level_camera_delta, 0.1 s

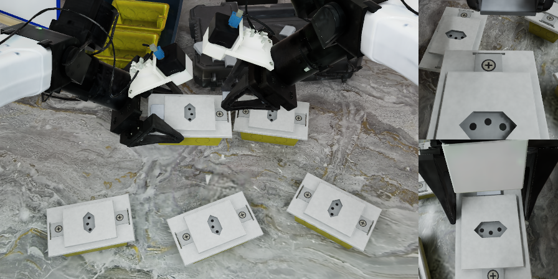R 34 557 429, -73 69 -2, 3 5 100, 26. L -48 614 435, 79 62 2, 3 0 -100, 77. Camera 746, 1 84 54, 100 -1 0

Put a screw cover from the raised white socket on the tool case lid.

R499502501501500501474 L508493496499504493459
